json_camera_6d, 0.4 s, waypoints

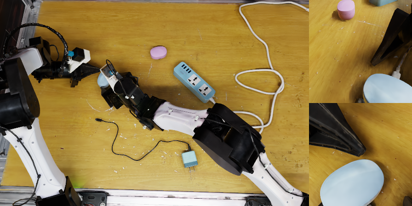R -147 -70 851, -60 -45 66, 74 -64 23, 75. L -198 -113 847, 90 -6 44, 20 93 -29, 0. Camera 793, -1 -33 -95
{"right": {"position": [-0.147, -0.070, 0.851], "rotation": [-0.320, -0.622, -0.715, 0.736, -0.638, 0.226], "gripper": 0.075}, "left": {"position": [-0.198, -0.113, 0.847], "rotation": [0.392, -0.352, -0.850, 0.204, 0.934, -0.293], "gripper": 0.000}}

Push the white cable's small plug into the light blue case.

{"right": {"position": [-0.148, -0.071, 0.849], "rotation": [-0.318, -0.618, -0.719, 0.747, -0.631, 0.212], "gripper": 0.076}, "left": {"position": [-0.201, -0.109, 0.845], "rotation": [0.368, -0.385, -0.847, 0.215, 0.921, -0.325], "gripper": 0.000}}
